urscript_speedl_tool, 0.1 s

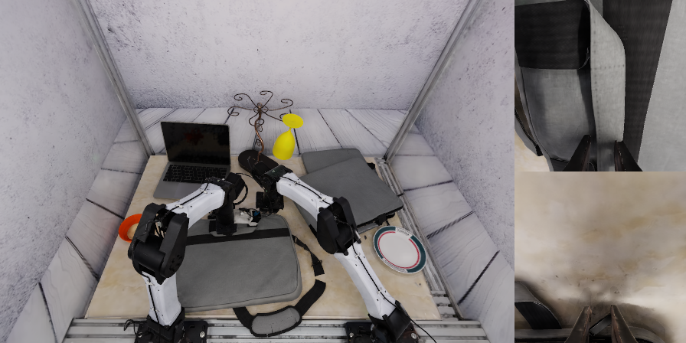R 44 852 551, -9 99 12, 100 9 1, 16. L -95 812 439, 4 100 1, 12 0 -99, 19. Camera 876, 1 75 66, 100 -1 0

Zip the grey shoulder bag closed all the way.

speedl(in_tool([0.000, -0.005, 0.000, 0.02, 0.01, 0.01]), a=5) # right
rq_move(255) # right
speedl(in_tool([0.000, 0.000, 0.000, 0.00, 0.00, 0.00]), a=5) # left
rq_move(239) # left
